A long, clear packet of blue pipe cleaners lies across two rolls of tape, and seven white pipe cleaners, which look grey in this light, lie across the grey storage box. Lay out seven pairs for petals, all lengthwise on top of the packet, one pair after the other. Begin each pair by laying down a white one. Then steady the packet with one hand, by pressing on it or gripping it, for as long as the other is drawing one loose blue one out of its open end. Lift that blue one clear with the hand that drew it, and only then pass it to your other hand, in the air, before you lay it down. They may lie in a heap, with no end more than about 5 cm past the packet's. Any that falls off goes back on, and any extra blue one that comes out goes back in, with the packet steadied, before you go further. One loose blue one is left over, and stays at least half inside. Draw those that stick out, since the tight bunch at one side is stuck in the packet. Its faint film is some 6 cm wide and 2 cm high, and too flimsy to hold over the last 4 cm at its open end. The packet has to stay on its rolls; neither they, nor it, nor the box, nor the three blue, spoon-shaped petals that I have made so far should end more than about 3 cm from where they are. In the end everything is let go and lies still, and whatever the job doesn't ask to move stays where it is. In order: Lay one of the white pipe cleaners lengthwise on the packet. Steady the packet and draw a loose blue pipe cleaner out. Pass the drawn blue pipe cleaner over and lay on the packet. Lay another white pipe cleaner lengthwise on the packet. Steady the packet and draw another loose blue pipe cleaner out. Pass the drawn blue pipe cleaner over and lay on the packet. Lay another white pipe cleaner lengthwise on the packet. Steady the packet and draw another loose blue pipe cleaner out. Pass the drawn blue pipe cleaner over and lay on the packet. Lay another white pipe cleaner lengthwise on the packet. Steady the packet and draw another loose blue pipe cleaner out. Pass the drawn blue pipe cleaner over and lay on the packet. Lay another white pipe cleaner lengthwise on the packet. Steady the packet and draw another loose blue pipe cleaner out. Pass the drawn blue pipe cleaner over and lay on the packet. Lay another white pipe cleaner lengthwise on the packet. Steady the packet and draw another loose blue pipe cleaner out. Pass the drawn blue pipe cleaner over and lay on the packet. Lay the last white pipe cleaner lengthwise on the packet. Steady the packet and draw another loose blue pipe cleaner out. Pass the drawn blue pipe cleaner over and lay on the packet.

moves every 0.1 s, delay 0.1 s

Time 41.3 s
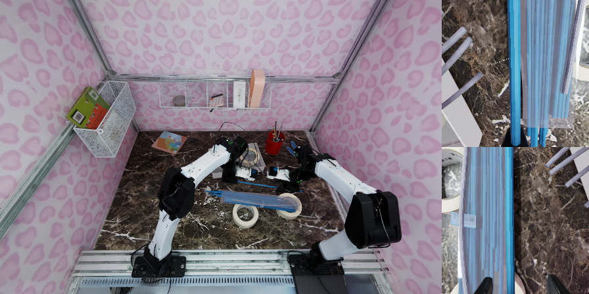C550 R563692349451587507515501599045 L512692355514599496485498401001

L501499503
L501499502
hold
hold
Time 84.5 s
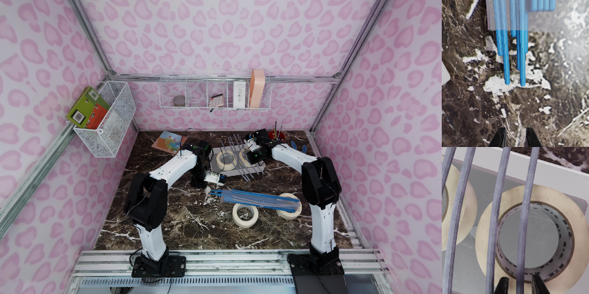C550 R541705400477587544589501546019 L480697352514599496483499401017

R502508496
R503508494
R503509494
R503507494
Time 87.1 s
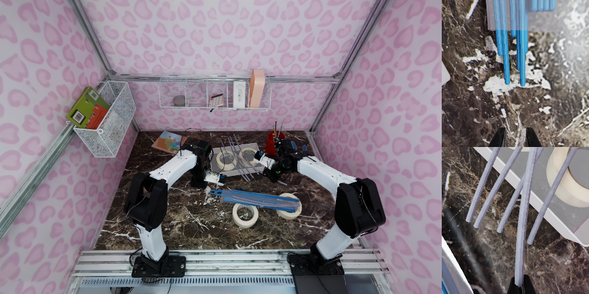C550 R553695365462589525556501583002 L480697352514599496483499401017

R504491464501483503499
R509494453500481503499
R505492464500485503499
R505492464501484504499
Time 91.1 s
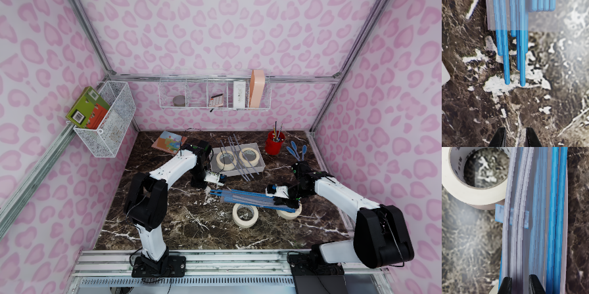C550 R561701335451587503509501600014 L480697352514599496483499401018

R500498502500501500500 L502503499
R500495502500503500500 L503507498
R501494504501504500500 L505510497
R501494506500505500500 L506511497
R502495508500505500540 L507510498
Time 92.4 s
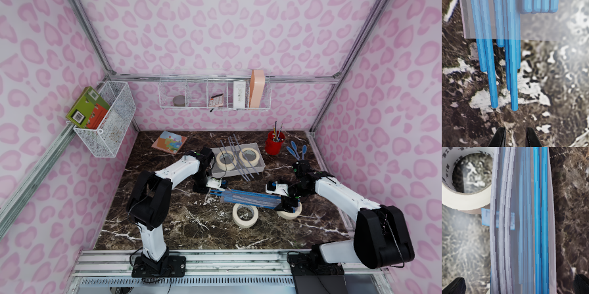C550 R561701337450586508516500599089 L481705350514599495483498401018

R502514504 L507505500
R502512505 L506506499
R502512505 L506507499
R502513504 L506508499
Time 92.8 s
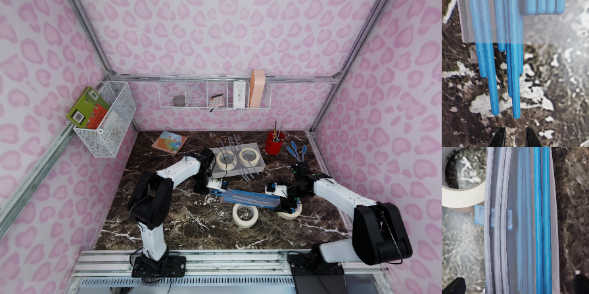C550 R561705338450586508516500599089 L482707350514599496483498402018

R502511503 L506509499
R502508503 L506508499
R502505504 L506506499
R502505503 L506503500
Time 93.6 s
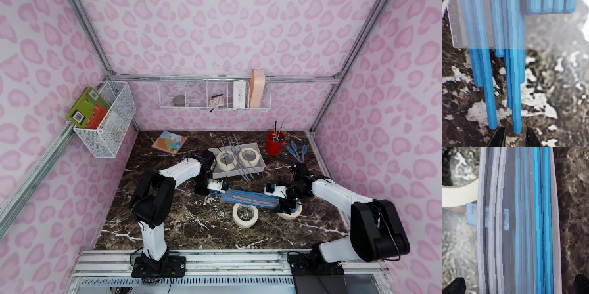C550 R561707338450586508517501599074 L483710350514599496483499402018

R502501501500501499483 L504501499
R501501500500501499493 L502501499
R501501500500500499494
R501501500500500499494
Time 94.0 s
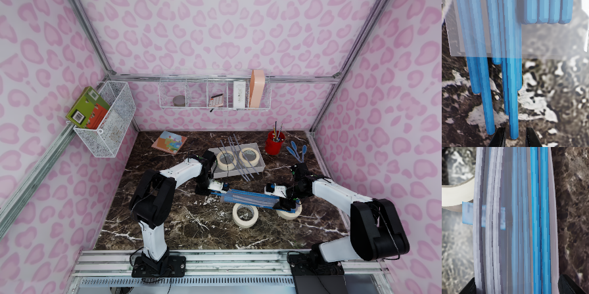C550 R561707339450586509517500598063 L483710350514599496482499402018

R501501500500500499504
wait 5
L500499501
L501499501
hold
hold
L502499501
L504499501
L506499500
L507498501
L507497502
L507496503
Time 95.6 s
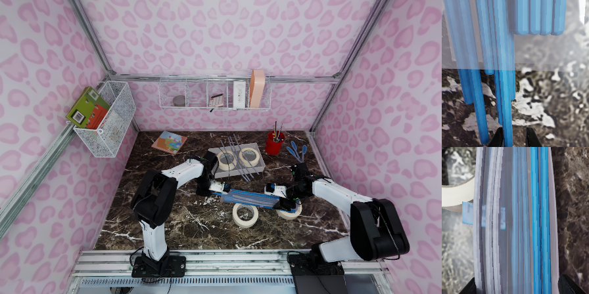C550 R561707339450586509517500598063 L485711349514599495482498402018

L505496503
L504496503
L502497503
L502497504
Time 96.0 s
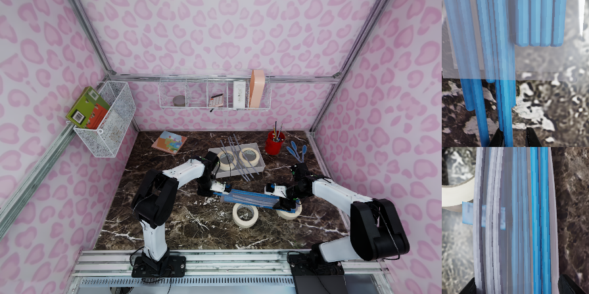C550 R561707339450586509517500598063 L486711349514599495482498402018

L502497503501500500482
L502497504501500500482
L501497503
hold
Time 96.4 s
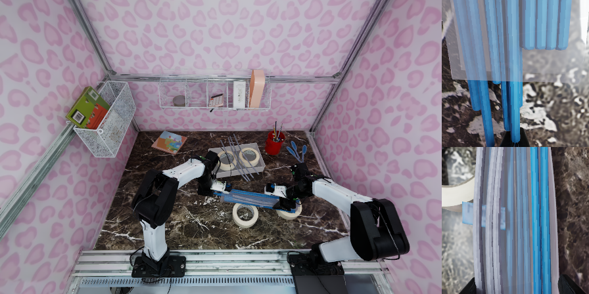C550 R561707339450586509517500598063 L486710350515599496482499402002

hold
hold
hold
hold
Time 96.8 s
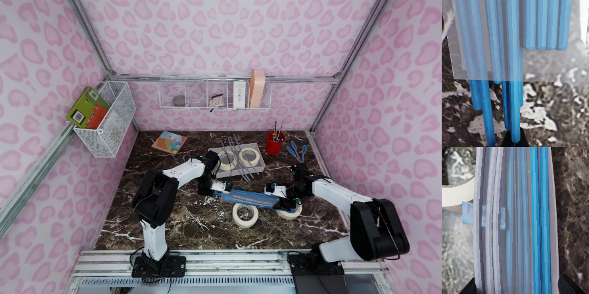C550 R561707339450586509517500598063 L486710350514599496482498402002

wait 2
L500497501
L500494501499500499499
L493495501496501500499
L487496500494502500499
L478497501492503500499
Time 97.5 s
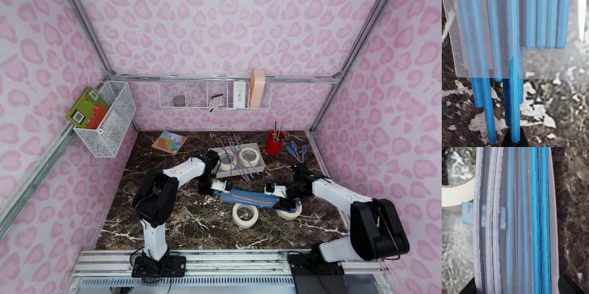C550 R561707339450586509517500598063 L486709350513599494482497402002

L468497502491503500499
L460497502490503500499
L457497502490503499499
L467498498492504499499
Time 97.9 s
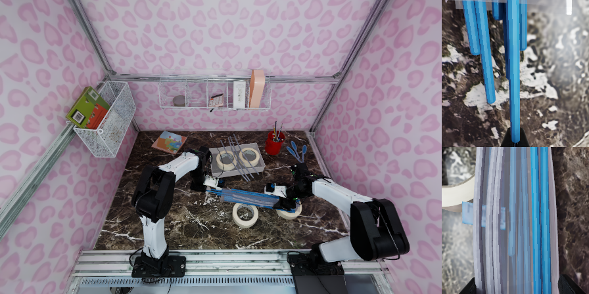C550 R561707339450586509518500598063 L476709353511599487482490402002

L467498498492504499499
L466498498491504499499
L471499498492503499499
L465498498492502499499
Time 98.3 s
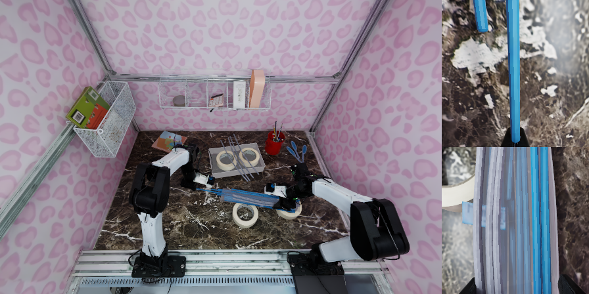C550 R561707339450586509518500598063 L463709355511597481482483403002

L462498497491503500499
L469498497492503500499
L465498499492503500499
L463499498491503500499
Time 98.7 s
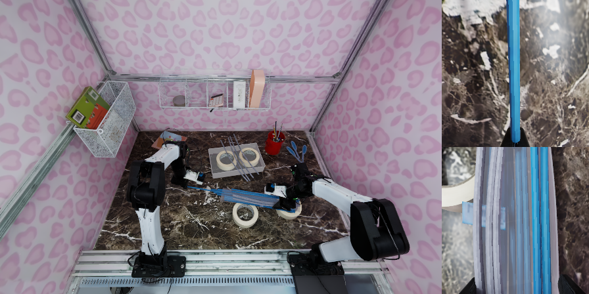C550 R561707339450586509518500598063 L454709357511597476482479404002

L469499497492503500499
L464499497494502500499
L462499496495503500499
L468499497496503500499
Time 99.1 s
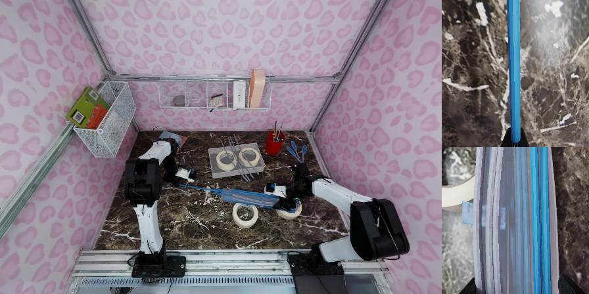C550 R561707339450586509518500598063 L443709360511596473482475405002

L464500498496503499499
L462500497496503499499
L469500496496503499499
L465500495496502500499
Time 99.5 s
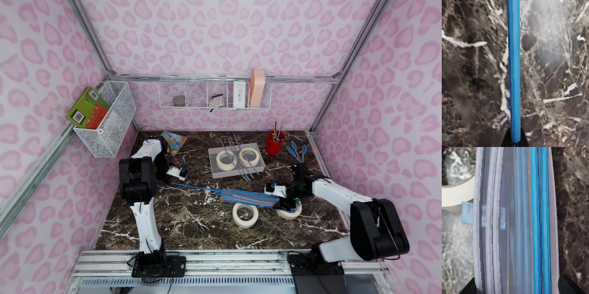C550 R561707339450586509518500598063 L431709362511596474483476405002

L463499496495502499499
L470499495495502499499
L471498495495501499499
L474496492495501499499
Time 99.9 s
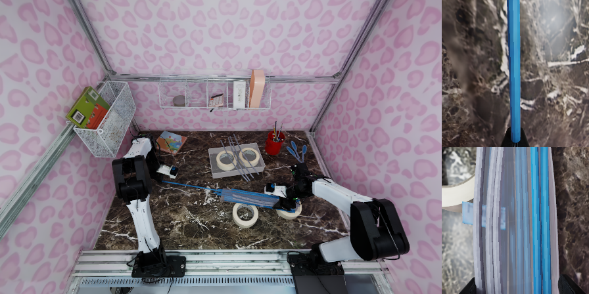C550 R561707339450586509518500598063 L421708364511596474484476404002

L484484492497501498499
L493474491499500497499
L505465498502501497499
L514457508505501498499
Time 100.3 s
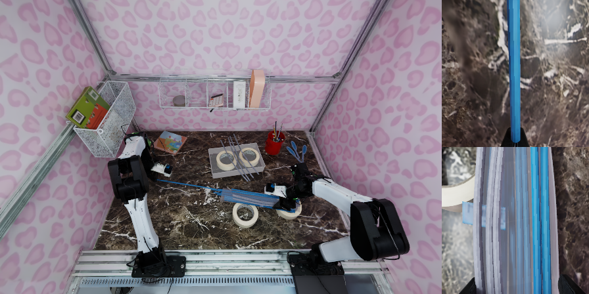C550 R561707339450586509518500598063 L417705365512596474483476404002

L517460511506501498499
L519468507504500497499
L518478500501500497499
L514483498500499497499
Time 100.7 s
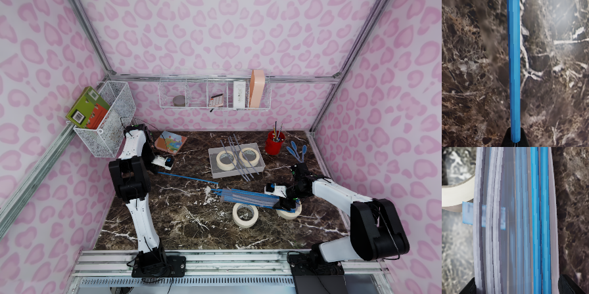C550 R561707339450586509518500598063 L420696371511598481481483403002

L511485498500499497499
L511487499500498497499
L511489499500499497499
L511491499
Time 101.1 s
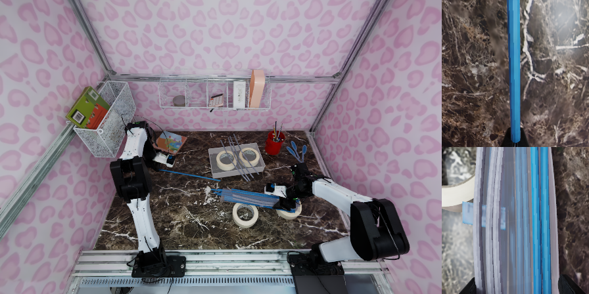C550 R561707339450586509518500598063 L422694373511598483482486403002

L511493498
L508495497498499498499
L507498495497498497499
L505500493497498497499
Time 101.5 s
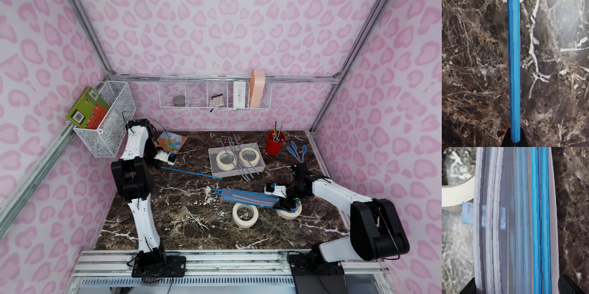C550 R561707339450586509518500598063 L423691374511598486481488403002

L505500492496499497499
L504501493497499498499
L504501493497499498499
L504501493497499498499
L503501493497499498499
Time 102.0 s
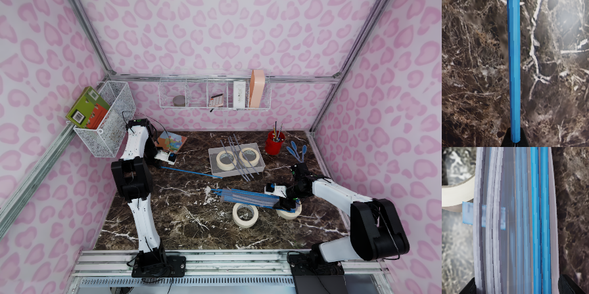C550 R561707339450586509518500598063 L424691374513598486482488402002

L502500493497500499499
L502500494
L501499494
L501499495
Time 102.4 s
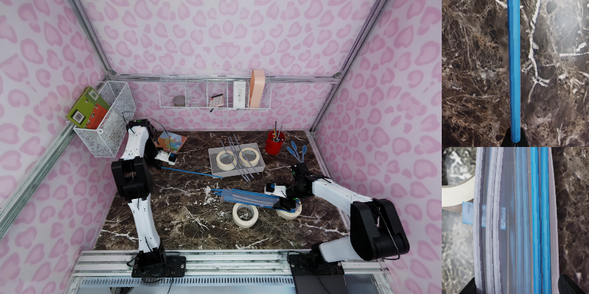C550 R561707339450586509518500598063 L424692374513598485482487402002

L501498495
L501498496
L501498496
L500498496
L500498496
L500498496
L500498496
L500498496
L500498496
R500500499499500500527 L500498496
R500500499499500500527 L500498496
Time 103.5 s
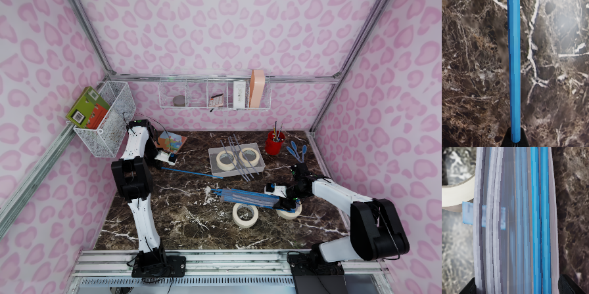C550 R561707339451587508518501598068 L424692374513598484482487402002

R499499502501500501516 L500498496
R496495509505500502500 L500498496
R496495510506500503500 L501498496
R496495510506500503500 L500498496
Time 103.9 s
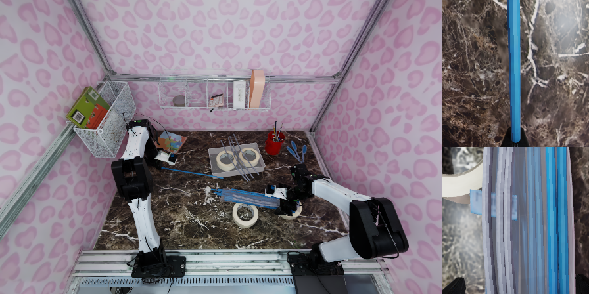C550 R562709337453588505518504598089 L424692374513598484482487402002

R497488508505500503500 L507498498501499499499
R497481506504499502500 L514499500503498499499
R497470504502499502500 L528498498505497499499
R497460504 L537496503509496499499
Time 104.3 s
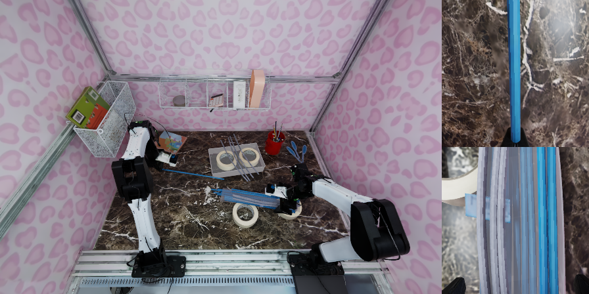C550 R562707338453588508518501598089 L427693371514597481482484403002

R498462507 L543496509512496499499
R499468507 L543498518516495499499
R501476507 L543502524518494499499
R501484504 L530504529518495499499
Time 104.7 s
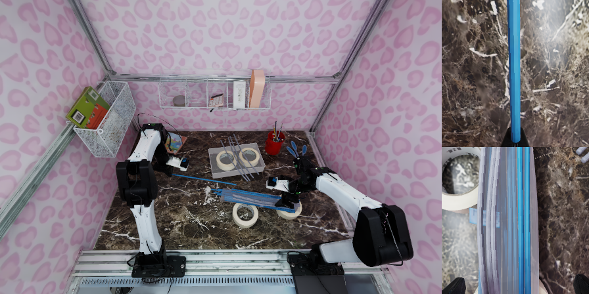C550 R562696341452587510518498598089 L441690363514596477482479404002

R501491509 L531503531519495498499
R502496514 L534503531519495498499
R502496522 L542503528519495497499
R501495518 L535501530519496497499
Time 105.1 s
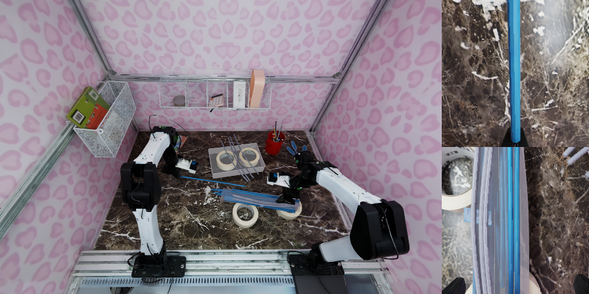C550 R563695346453588508519501598089 L452691360512597479483481403002

R499495510 L536501530519496496499
R498495503 L539501529518496496499
R498495502 L546501527518496496499
R498495502 L538501529518497495499
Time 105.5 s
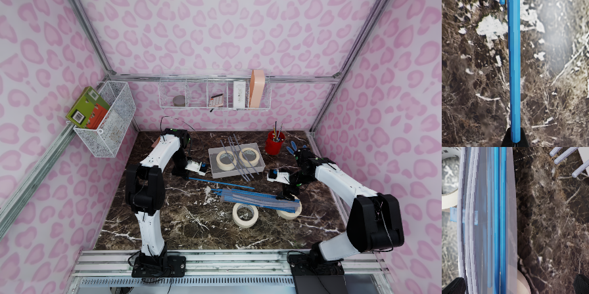C550 R564695348453588508518500598089 L461691358511598481484483403002

R498495503 L539500528517496495499
R498496502 L541500527517495494499
R498498501 L549500525516496494499
L542499527516497494499
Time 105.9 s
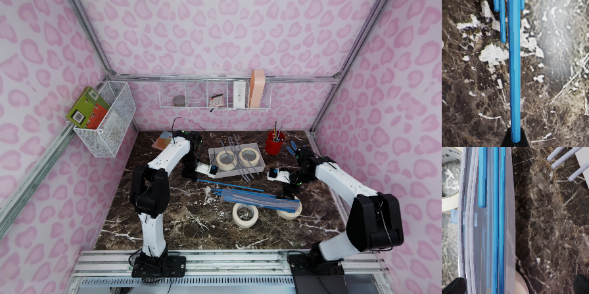C550 R563693348451587508517501598089 L473692356510598483484484403002

L543499527515497494499
L546499528515496493499
L554499528515496493499
L560502525514497493499
